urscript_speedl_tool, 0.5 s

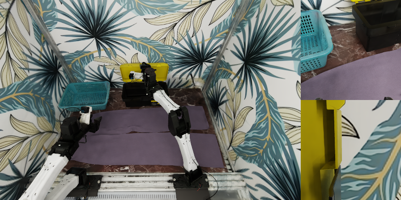R -37 574 765, -24 1 97, -2 -100 0, 60. L -311 669 414, 23 39 89, 97 0 -25, 58. Camera 891, 1 77 63, 100 -1 0

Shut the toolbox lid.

speedl(in_tool([0.001, 0.000, 0.000, 0.00, 0.00, 0.00]), a=5) # right
rq_move(150) # right
speedl(in_tool([0.000, 0.000, -0.001, 0.00, 0.00, 0.00]), a=5) # left
rq_move(96) # left
